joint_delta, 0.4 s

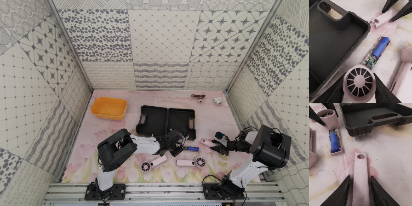R joints -34 102 42 -39 -49 -103, 252 -323 17, 34 69 -64, 90 -44 0, 43. L joints -60 110 60 0 -1 1, 237 -94 36, 32 -55 -77, -86 -51 0, 58. Camera -120 62 886, 64 -1 -77, -1 -100 1

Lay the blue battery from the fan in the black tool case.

R500484506478501497501 L499498493506502498482
